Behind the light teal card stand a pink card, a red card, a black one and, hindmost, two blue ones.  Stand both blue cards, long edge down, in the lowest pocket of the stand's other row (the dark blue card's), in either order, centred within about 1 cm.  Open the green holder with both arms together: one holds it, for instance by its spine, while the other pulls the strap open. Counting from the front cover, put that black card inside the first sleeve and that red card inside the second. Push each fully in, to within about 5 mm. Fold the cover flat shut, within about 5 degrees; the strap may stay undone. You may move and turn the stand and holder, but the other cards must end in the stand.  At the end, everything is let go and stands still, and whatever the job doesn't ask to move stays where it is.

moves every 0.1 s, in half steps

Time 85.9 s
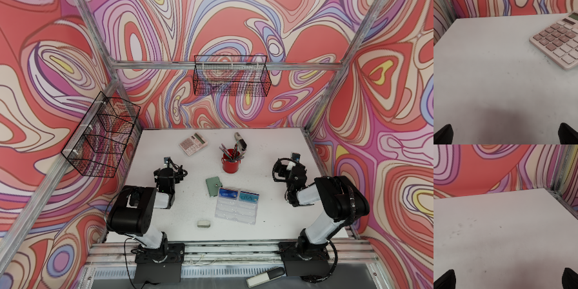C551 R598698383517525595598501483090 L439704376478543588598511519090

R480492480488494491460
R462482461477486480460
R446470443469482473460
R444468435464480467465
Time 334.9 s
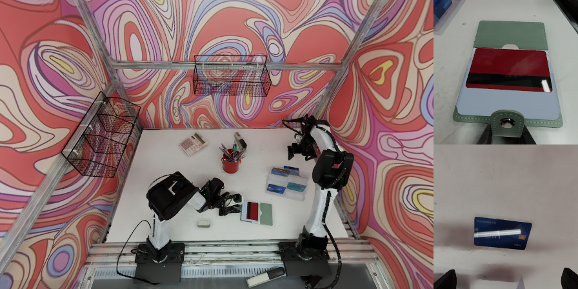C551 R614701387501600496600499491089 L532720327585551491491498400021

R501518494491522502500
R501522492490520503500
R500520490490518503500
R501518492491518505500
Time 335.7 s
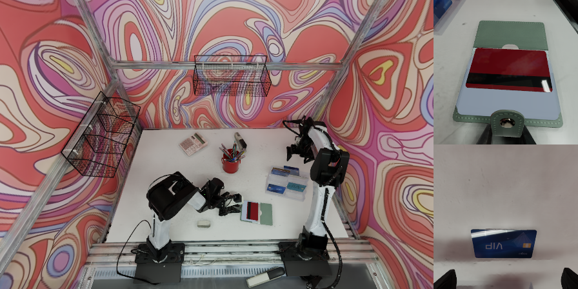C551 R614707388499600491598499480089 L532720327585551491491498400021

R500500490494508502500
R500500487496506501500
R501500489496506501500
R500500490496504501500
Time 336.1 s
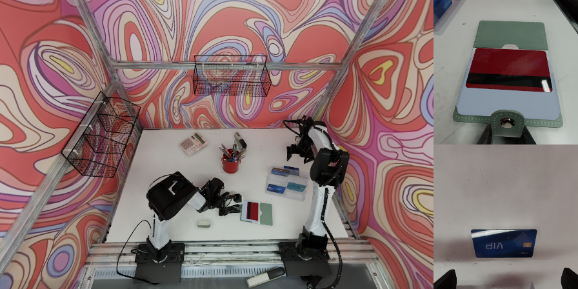C551 R614707387498600490598499478089 L532720327585551491491498400021

R500500490
R499500493
hold
hold
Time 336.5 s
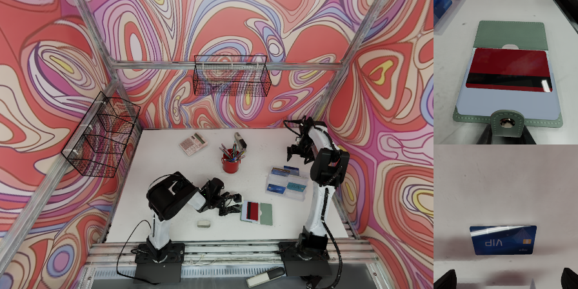C551 R614706386498599489597499477089 L532720327585551491491498400021

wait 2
R496518498
R492536496
R493534498
R492530506
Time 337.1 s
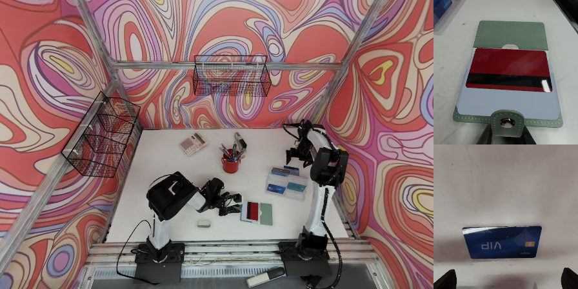C551 R613711384497599485597499477089 L532720327585551491491498400021

R494526515509500498500
R493524513507500499500
R494522512507500499500
R494518515507500499500
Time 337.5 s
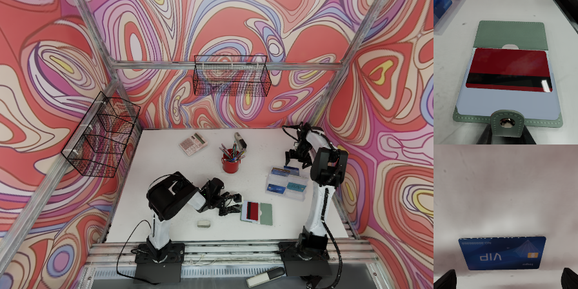C551 R613715384497599486597499476089 L532720327585551491491498400021

R494520512506500498500
R496520511
R495522509
R496524508
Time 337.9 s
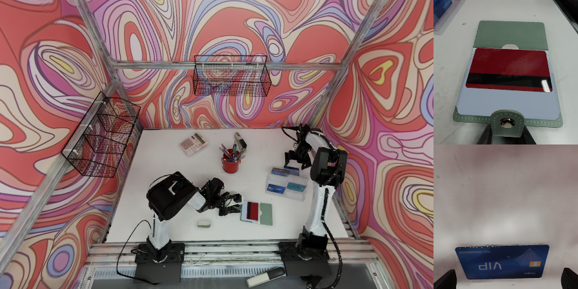C551 R613717384497599487597499475089 L532720327585551491491498400021

R496520508
R495516509
R496512508
R495510506
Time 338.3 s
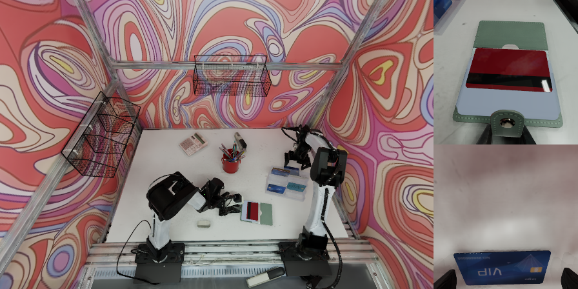C551 R614718385498599488597499475089 L532720327585551491491498400021

R495510506
R494510505
R495510504
R494508502
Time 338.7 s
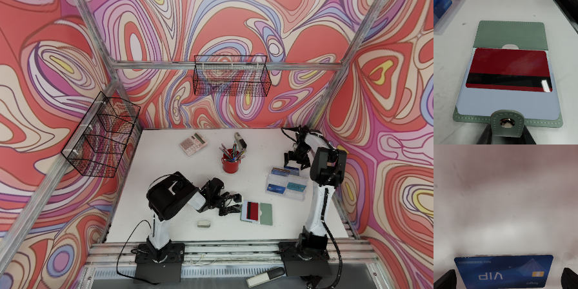C551 R613719385498599489597499475089 L532720327585551491491498400021

R497504502
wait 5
R498500501
R498502501
hold
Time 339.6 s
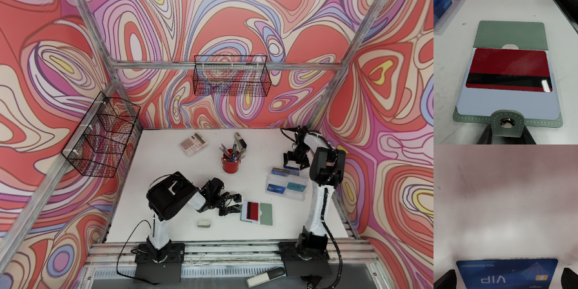C551 R613720385498599489597499476089 L532720327585551491491498400021

R497502502
R498504504
R498504504
R500504503
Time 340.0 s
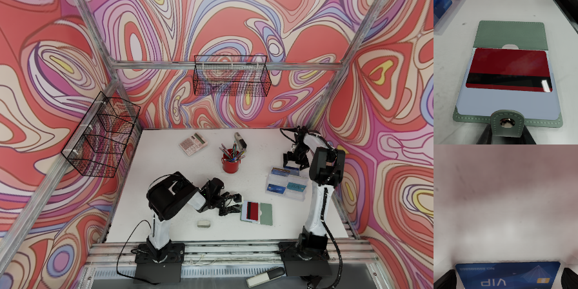C551 R612721385498599488597499476089 L532720327585551491491498400021

R500504503
R500504503
R498504501
R499506498
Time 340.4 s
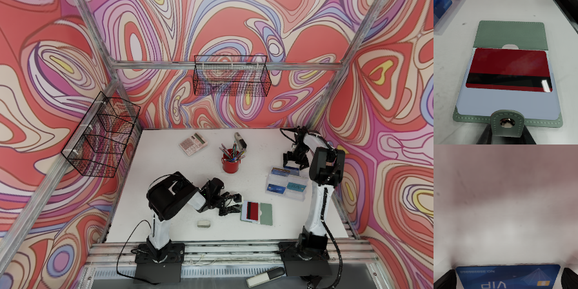C551 R613721386498599489597499476089 L532720327585551491491498400021

R499508498
R499508498
R499506498
R500500500
hold
hold
hold
hold
hold
R500502500
R498502501501500502500
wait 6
R499502498500500503500
R500504497
R500504497501500504500
R500504497
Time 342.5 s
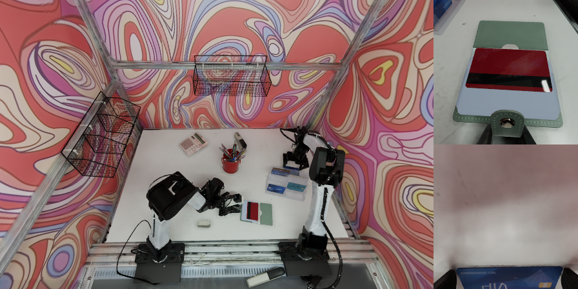C551 R612721386497599489597500476089 L532720327585551491491498400021

R499504498
R499504498501500504500
R498504497
R498504497
R498504497
R499504498
R499504498
R499504498
R498504497
R498504497
R499504498
R499504498
R499504498
R498504497
R499504498500498503495
R498504497500498503495
R499504498500500503492
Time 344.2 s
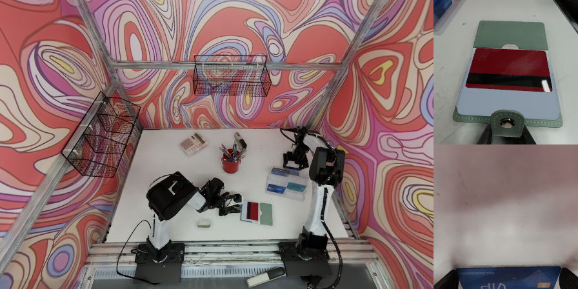C551 R612721386497599489597500476085 L532720327585551491491498400021

R498504497500500503492
R498504497500500503493
R498504497500500503495
R498504497500500503506
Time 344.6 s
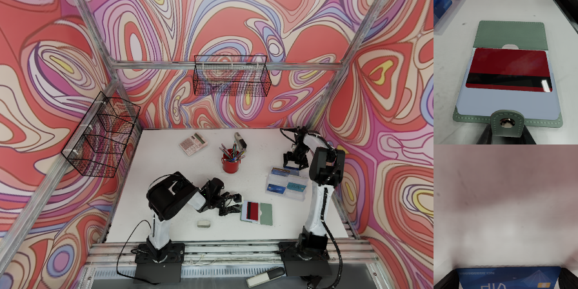C551 R612721386497599489597500476084 L532720327585551491491498400021

R498504497
R498504497
R498504497
R498504497
R498504497
R498504497
R498504497
R498504497
R498504497
R498504497
R498504497
R499504498
R498504497
R498504497
R498500497
R498496497
R498492497
R498488497
R497482500
R498474501
R498466501500500500500
R497460502
R500460503
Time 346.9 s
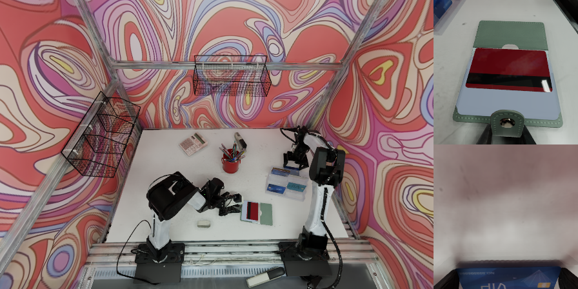C551 R612720386497599488597500476084 L532720327585551491491498400021

R501466504
R501472502
R502472503
R502472506
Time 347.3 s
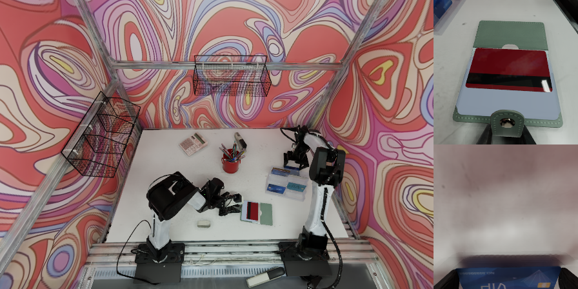C551 R612719385497599488597500476084 L532720327585551491491498400021

R502472506
R501476504
R501482502
R502488499
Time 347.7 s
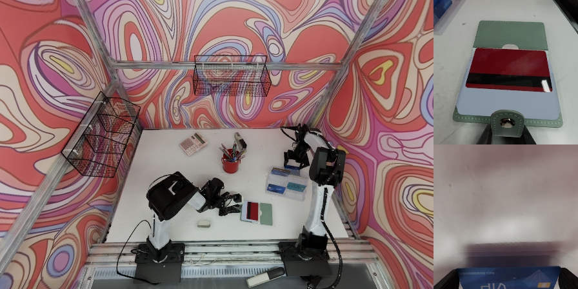C551 R612718386497599488597500476084 L532720327585551491491498400021

R502488503
R502488503
R501488504
R502490503
R502490503
R502492503
R501492504
